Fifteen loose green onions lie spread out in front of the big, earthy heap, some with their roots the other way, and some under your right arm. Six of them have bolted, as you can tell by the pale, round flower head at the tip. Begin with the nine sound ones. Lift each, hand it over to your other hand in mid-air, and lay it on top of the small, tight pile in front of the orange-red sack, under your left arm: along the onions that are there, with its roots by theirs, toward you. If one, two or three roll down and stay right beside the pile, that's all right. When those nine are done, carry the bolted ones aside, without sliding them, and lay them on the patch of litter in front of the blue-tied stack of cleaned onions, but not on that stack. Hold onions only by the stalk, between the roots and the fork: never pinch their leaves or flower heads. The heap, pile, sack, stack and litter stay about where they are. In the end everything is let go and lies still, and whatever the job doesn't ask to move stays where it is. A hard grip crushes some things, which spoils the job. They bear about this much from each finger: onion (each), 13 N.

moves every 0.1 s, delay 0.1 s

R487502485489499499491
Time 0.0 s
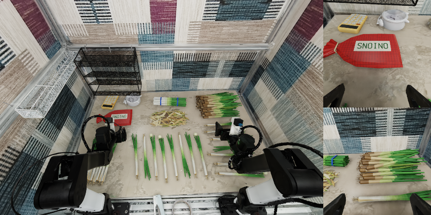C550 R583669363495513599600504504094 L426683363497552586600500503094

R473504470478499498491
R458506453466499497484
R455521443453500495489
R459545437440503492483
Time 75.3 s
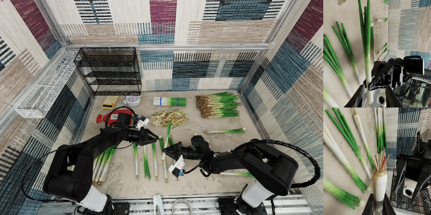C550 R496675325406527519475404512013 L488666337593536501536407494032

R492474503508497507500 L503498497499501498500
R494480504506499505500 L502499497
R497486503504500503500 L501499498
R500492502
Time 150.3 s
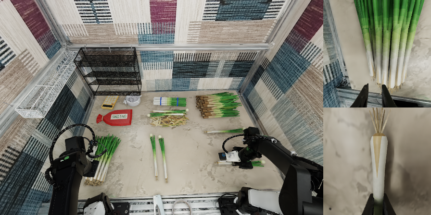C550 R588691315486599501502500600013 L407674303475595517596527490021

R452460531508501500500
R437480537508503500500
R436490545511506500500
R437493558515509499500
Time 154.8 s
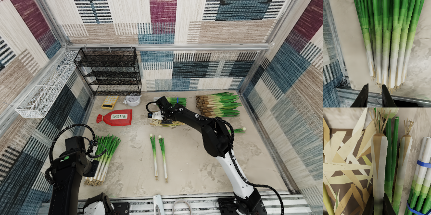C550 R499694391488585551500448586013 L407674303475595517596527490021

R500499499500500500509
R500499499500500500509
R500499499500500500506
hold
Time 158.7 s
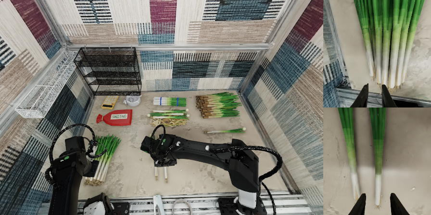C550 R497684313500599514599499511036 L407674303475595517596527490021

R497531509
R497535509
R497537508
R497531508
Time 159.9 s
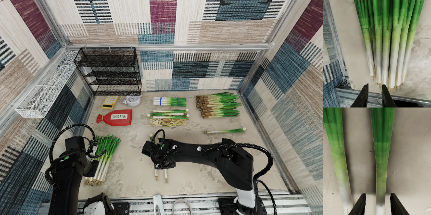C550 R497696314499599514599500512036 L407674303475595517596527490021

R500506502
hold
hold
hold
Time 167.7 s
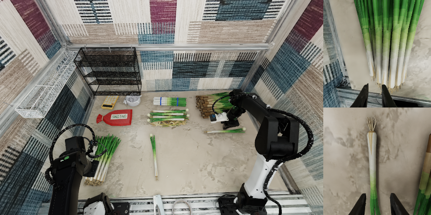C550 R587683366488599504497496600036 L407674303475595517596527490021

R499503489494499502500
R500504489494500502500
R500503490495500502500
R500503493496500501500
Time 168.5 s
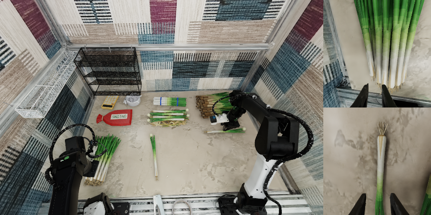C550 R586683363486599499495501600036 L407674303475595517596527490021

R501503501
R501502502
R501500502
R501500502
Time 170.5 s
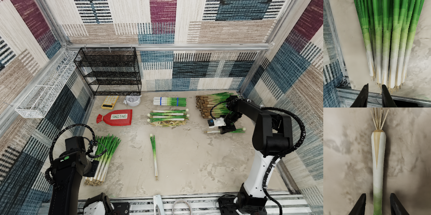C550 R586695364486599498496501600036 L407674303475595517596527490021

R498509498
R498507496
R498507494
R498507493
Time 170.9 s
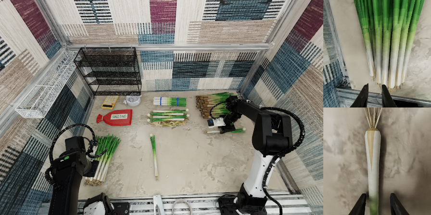C550 R586696365486599500496499600036 L407674303475595517596527490021

R498507493
R498505494
R498503498
R498501499
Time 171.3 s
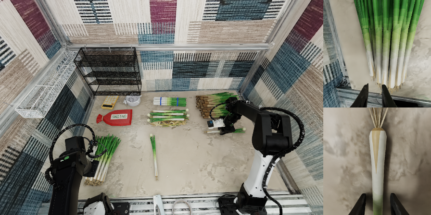C550 R586697364486599499497501600036 L407674303475595517596527490021

R498501500
R498500499
hold
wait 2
R499500499500499500486
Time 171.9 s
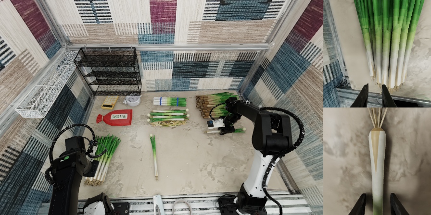C550 R586698364486599499498501600036 L407674303475595517596527490021

R499501499500499500486
R500501498500500500481
R501501497499500500488
R502488497499500500494
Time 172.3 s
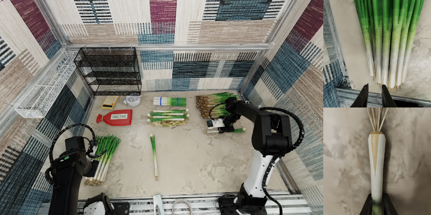C550 R585698364486599500497500600015 L407674303475595517596527490021

R503476497
R497456498
R492437504503500500500
R466435513510501500500
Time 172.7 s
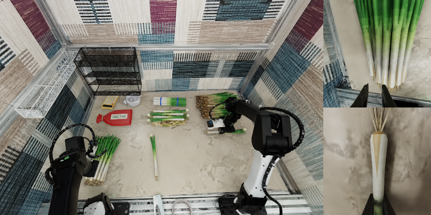C550 R585694363486599495497504600013 L407674303475595517596527490021

R443443513514502500500
R424461513516503500500
R419474517517505500500
R422483523519508500500
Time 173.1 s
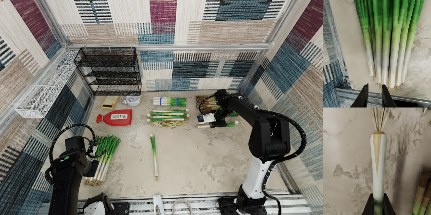C550 R564682365485599504492495600013 L407674303475595517596527490021

R425485528521510501500
R425485531522510501500
R423486535522510501500
R423489540522510502500
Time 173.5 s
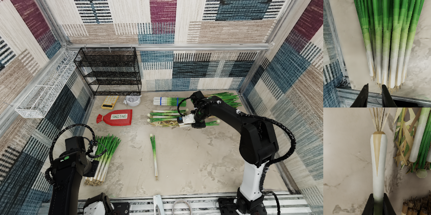C550 R537682366487598516492482598013 L407674303475595517596527490021

R424490541523510502500
R434492540519510503500
R440493539516509503500
R453493537512508503500
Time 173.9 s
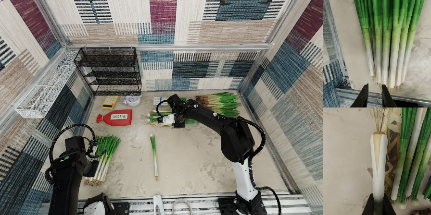C550 R512685372487595529494470595013 L407674303475595517596527490021

R463494532510507502500
R481496522507506501500
R493498516506505501500
R500501512505505501500
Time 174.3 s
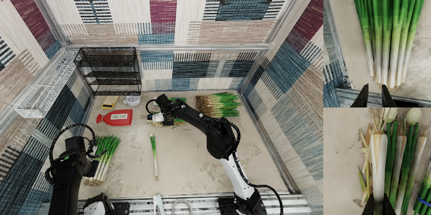C550 R500687378487593535497465594013 L407674303475595517596527490021

R500504513505504501500
R500509513505503502500
R498511514506503502500
R498511514506503502500
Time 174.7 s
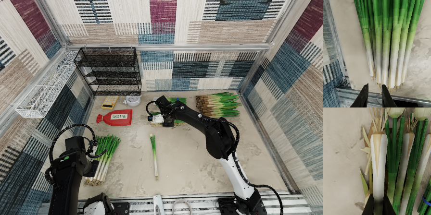C550 R501691378489593534498466594013 L407674303475595517596527490021

R497507516507503503500
R496501517507503503500
R496496517507503503500
R496493517507503503500
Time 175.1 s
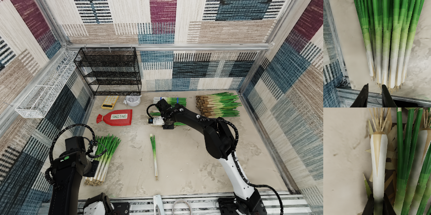C550 R501696377489594533498466594013 L407674303475595517596527490021

R497492516507503503500
R497492515506503503500
R498493513505502502500
R499494510504502501500
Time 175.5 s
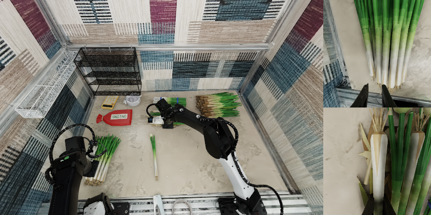C550 R500695379488592536500463593013 L407674303475595517596527490021

R500495508503501501500
R499496506
R499496504
R498497502
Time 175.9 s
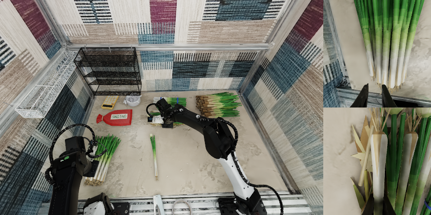C550 R500695381488591539500461592013 L407674303475595517596527490021

R499498501
hold
hold
hold
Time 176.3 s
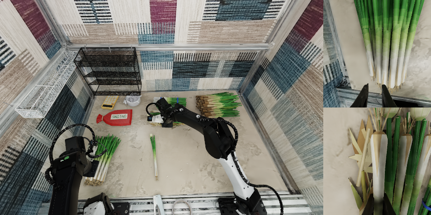C550 R500694381487591540501460592013 L407674303475595517596527490021

R500500499499500500509
R500500499499500500509
R500500499499500500506
R501501498
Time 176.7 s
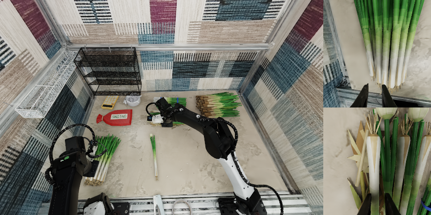C550 R499693381487591540501460592021 L407674303475595517596527490021

R503491495
R504479493
R502463482497508499500
R501449473496516500500
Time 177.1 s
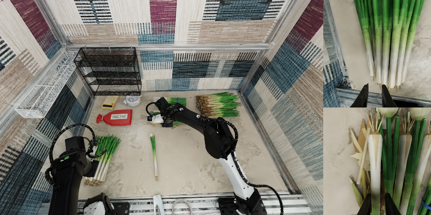C550 R500692381488592538501461592021 L407674303475595517596527490021

R496452454493529502515
R491464435490537503515
R490477421488544504508
R491482419487548505500
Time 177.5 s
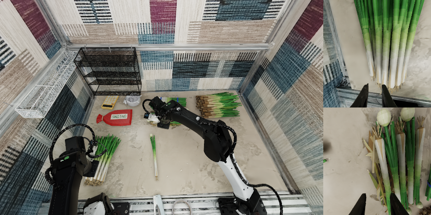C550 R496684369496594534525468592036 L407674303475595517596527490021

R495482424489552507500
R495479428491554509500
R494481429492555511500
R493485426493554512500
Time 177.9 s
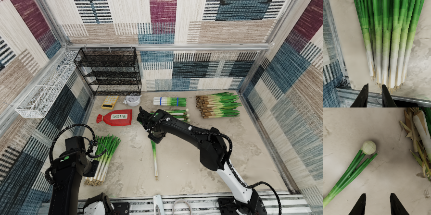C550 R490684346505597523564480574036 L407674303475595517596527490021

R493492428493552512500
R493497432494549512500
R493498445496543512500
R492496455498538512500
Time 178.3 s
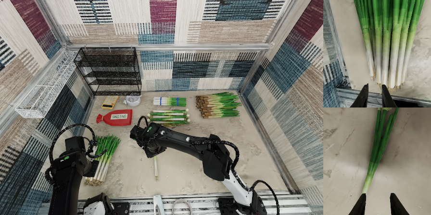C550 R487686324506599514592489538036 L407674303475595517596527490021

R492491474500527510500
R495487487501517508500
R498485495502509506500
R502485497502505504500
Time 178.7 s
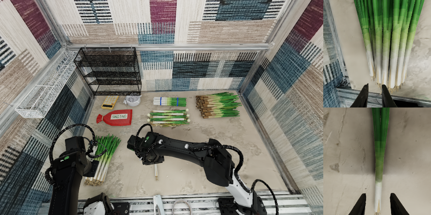C550 R484688317503599512599495514036 L407674303475595517596527490021

R503485496501502503500
R504486496
R503488496
R502493497
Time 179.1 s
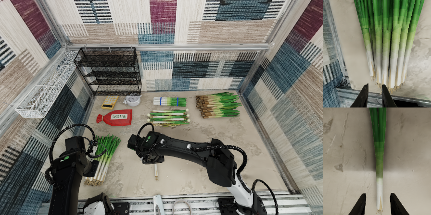C550 R484685317500599514599498510036 L407674303475595517596527490021

R502499497
R502503498
R502503498
R501502499
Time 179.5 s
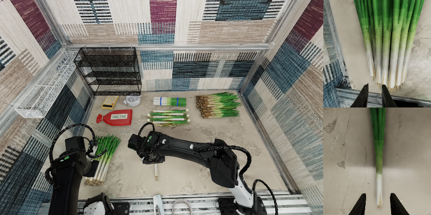C550 R484684316499599514599499510036 L407674303475595517596527490021

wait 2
R500507502
R500513504
R500524506500499499500
R499532509
R498535510
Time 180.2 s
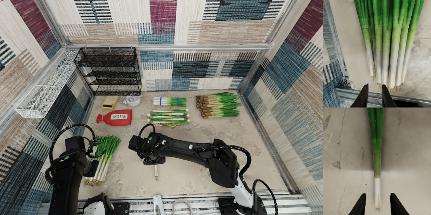C550 R485687315500599513599498511036 L407674303475595517596527490021

R497536510
R497533508
R497529508
R498521507
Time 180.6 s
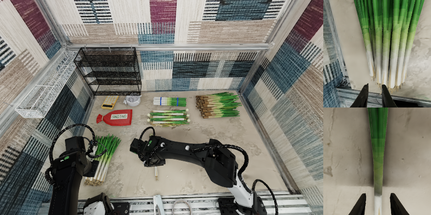C550 R484693316500599514599498512036 L407674303475595517596527490021

R498517507
R500515506
R501514506
R502514506
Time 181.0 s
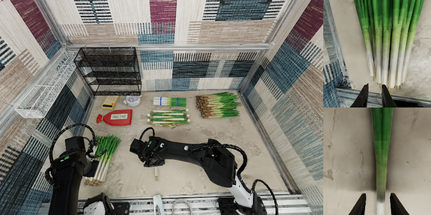C550 R483694316498599514599500512036 L407674303475595517596527490021

R502514505
R502512505
R501507503
R499502501
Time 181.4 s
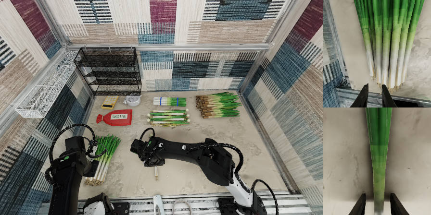C550 R484698317501599513599498512036 L407674303475595517596527490021

R499502501
R499501501
R499502501
R499501501
R499501501
R499501501
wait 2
R499501501
R499501501500499500486
R499502501500499500486
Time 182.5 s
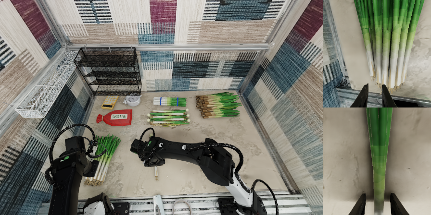C550 R484698317500599513599498512033 L407674303475595517596527490021

R501501501500499500481
R503501500500500499488
R504489499500500498494
R505477498
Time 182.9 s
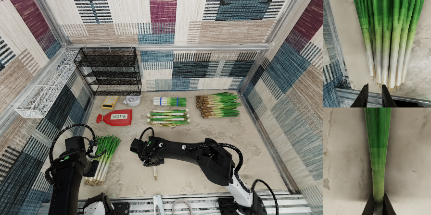C550 R483698318498599514599500513013 L407674303475595517596527490021

R507458502500496498500
R507440508501493499500
R515441526502479497500
R524446541503466495500
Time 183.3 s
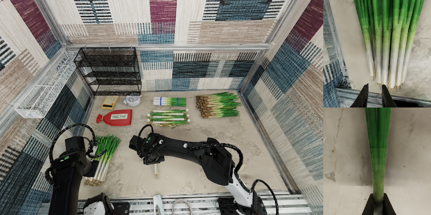C550 R483691319501599513599497517013 L407674303475595517596527490021

R533462552504456493500
R536472557505451492500
R532477557507447493500
R526478557508444495500
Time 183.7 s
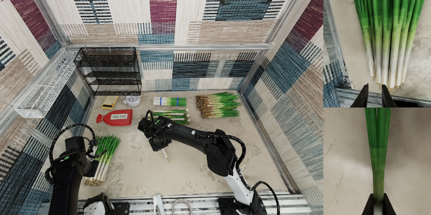C550 R494686337504599514586490550013 L407674303475595517596527490021

R522478559509443497500
R519479561510443499500
R516479562512442501500
R515480563513443502500
